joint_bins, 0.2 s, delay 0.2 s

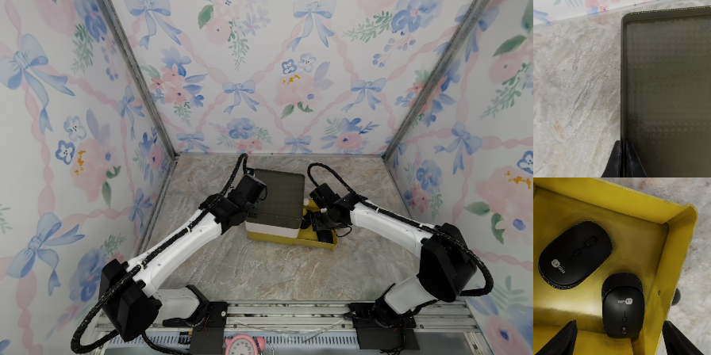R joints 36 91 64 -49 14 27, 291 -148 97, 32 -6 -94, 10 -99 10, 75. L joints -38 74 67 -45 -24 -19, 307 149 223, 68 -3 -73, -15 -98 -9, 5. Camera -112 85 859, 64 -1 -77, 0 -100 1

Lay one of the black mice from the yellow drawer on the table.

128 133 116 147 129 120 211 128 128 128 128 128 128 0
